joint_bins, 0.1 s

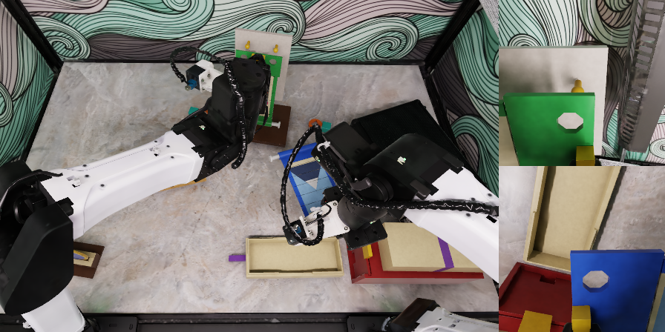R joints 36 77 66 -78 -1 -72, 177 -174 157, 2 2 -100, 95 31 2, 9. L joints -44 110 82 18 -32 -95, 467 -27 276, 97 -20 -15, 15 -3 99, 9. Camera 11 -5 708, 47 -1 -88, 0 -100 1

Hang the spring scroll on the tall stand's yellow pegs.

128 128 128 128 128 128 0 128 128 128 127 128 128 0
